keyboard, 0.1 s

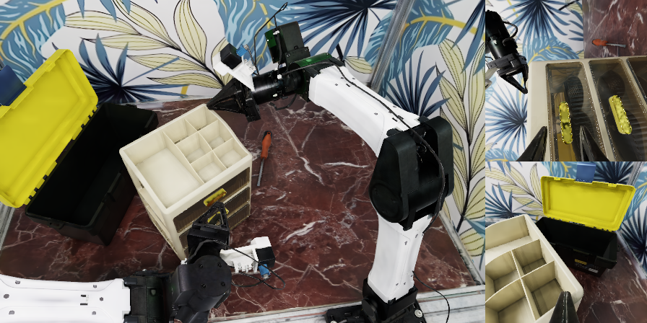R -60 477 508, -94 32 -9, -10 -2 99, 0. L -45 561 302, 18 16 97, -5 99 -16, 33. Camera 774, 0 80 60, 100 0 0

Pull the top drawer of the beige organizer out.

L> w1
